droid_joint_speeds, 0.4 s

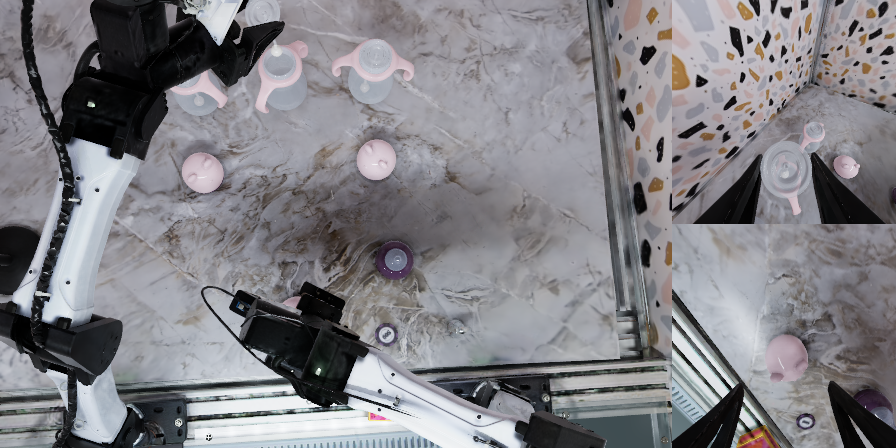R joints 64 96 67 -47 0 4, 155 7 87, 12 21 -97, 87 -50 0, 85. L joints -21 128 132 -32 29 15, 554 20 301, 56 -72 -42, -79 -61 -1, 47. Camera 221 -45 943, 10 -2 -99, -6 -100 1

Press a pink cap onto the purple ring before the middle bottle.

[-0.01, 0.12, -0.18, 0.40, 0.01, -0.01, 0.10, -0.06, -0.33, -0.68, 0.63, -0.28, -0.25, 0.54]
